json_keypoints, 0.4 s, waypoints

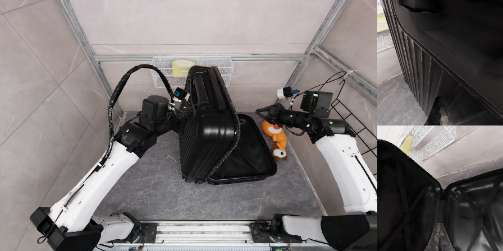R 389 -231 365, 70 58 -42, 17 -70 -69, 0. L 352 76 386, 73 -54 -43, -60 -80 0, 0. Camera -48 63 802, 64 0 -77, 0 -100 0
{"right": {"points": [305.5, -300.5, 416.0, 387.4, -223.8, 372.3, 390.8, -237.9, 358.5]}, "left": {"points": [265.0, 140.6, 436.8, 346.4, 68.0, 385.7, 358.3, 84.0, 385.8]}}

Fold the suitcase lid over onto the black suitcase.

{"right": {"points": [306.8, -270.9, 441.3, 386.9, -183.0, 422.6, 391.9, -193.3, 406.1]}, "left": {"points": [265.0, 127.8, 445.7, 346.7, 55.0, 395.4, 358.5, 71.1, 395.2]}}
